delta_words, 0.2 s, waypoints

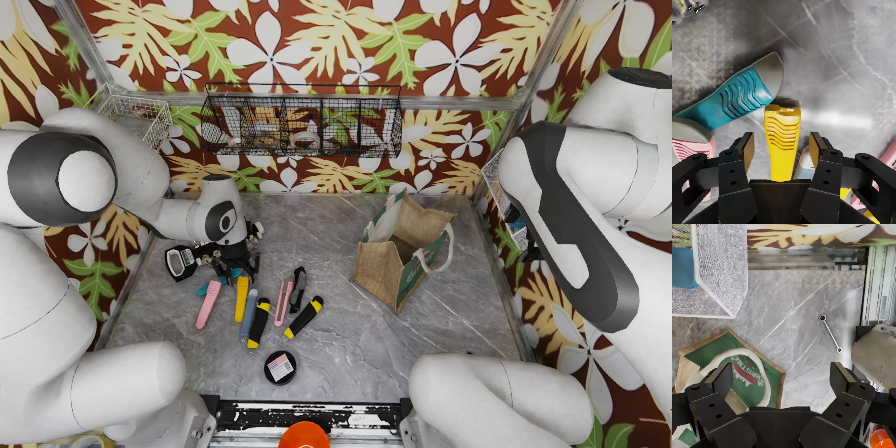R 356 506 378, 2 100 4, -1 4 -100, 85. L -276 854 481, 4 94 -34, 99 0 11, 49. Camera 887, 0 77 63, 100 -1 0

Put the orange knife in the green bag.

R right 0 L right 1 down 8 away 1 tipaway 0 open 1
